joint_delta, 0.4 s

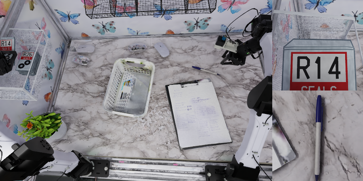R joints -10 140 137 -83 -27 -80, 488 -312 129, 15 45 -88, 94 -33 -1, 35. L joints 46 91 117 -68 38 28, 329 500 417, 84 0 -54, 1 -100 0, 57. Camera 0 -5 854, 41 12 -90, 5 -99 -11

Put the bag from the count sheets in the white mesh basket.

R500503500500500500501 L490511507483467511489
